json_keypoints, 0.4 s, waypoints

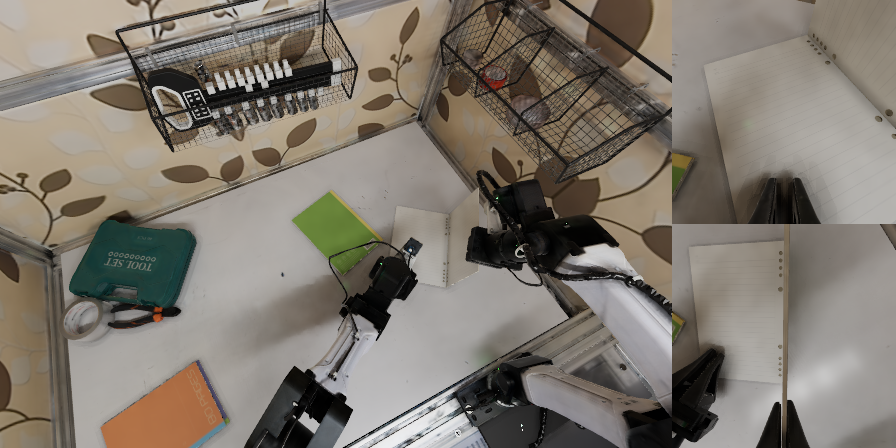R 261 -364 135, 28 -5 -96, -59 -80 -13, 2. L 332 -254 16, 39 -73 -56, -88 -48 0, 12. Camera 170 16 766, 40 -19 -90, -43 -90 1
{"right": {"points": [227.3, -357.4, 249.5, 267.7, -354.9, 136.0, 254.5, -372.6, 133.1]}, "left": {"points": [285.1, -166.9, 83.6, 318.3, -261.6, 15.9, 346.4, -246.4, 15.9]}}

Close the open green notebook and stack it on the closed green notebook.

{"right": {"points": [227.6, -358.7, 254.5, 267.9, -360.7, 141.1, 256.1, -376.6, 138.9]}, "left": {"points": [282.1, -160.6, 66.7, 311.9, -249.6, -9.8, 339.6, -234.4, -10.1]}}
